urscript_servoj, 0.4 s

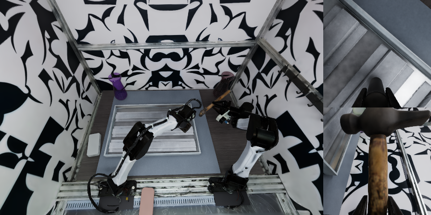R joints -20 116 55 67 -82 -82, 433 -285 180, 46 89 0, 2 -1 100, 25. L joints -49 127 101 -35 -2 1, 349 -102 63, 32 -34 -88, -76 -65 -2, 23. Camera -101 72 880, 60 -2 -80, -3 -100 0
servoj([-0.3560, 2.0239, 0.9566, 1.1674, -1.4396, -1.4353]) # right
rq_move(184) # right
servoj([-0.8622, 2.2095, 1.7607, -0.6147, -0.0314, 0.0129]) # left
rq_move(190) # left

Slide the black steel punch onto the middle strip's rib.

rq_move(255) # right
servoj([-0.8678, 2.1980, 1.7386, -0.5732, -0.0217, 0.0208]) # left
rq_move(229) # left
